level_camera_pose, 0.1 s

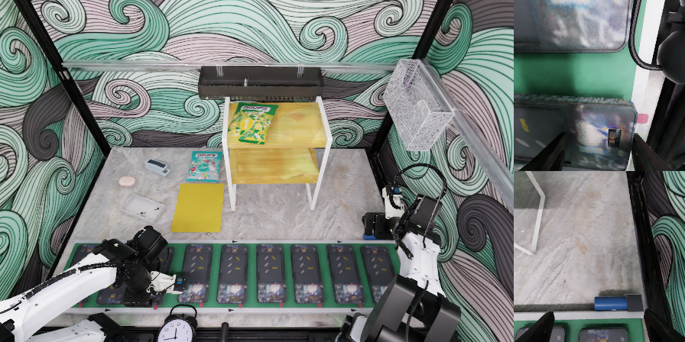R 372 745 445, -1 72 69, 100 1 0, 90. L -293 830 260, -2 100 2, -1 2 -100, 59. Camera 887, 0 76 65, 100 -1 0
R593686361499572569600501500090 L427707315498600502499502400059

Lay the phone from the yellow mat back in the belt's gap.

R593686361499572569600501500089 L428707316499600504500504400019
